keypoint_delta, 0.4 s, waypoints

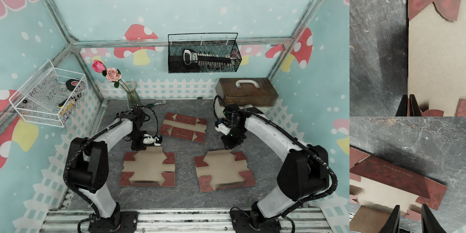R 269 681 352, 1 100 -1, 86 0 51, 28. L -167 736 370, 13 99 -1, -1 -1 -100, 2. Camera 797, 0 78 62, 100 0 0

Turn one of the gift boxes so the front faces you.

R483508500499499492502500504 L501505499500500499500500490
